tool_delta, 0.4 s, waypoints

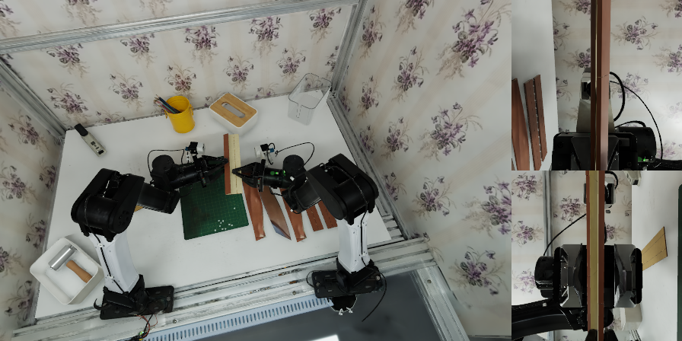R -70 736 424, -99 1 17, 1 100 -1, 2. L -108 735 453, 94 2 35, 1 -100 2, 28. Camera 877, -1 86 51, 100 1 0

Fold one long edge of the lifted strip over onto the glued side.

R500500501499501500498 L498499500500500499501
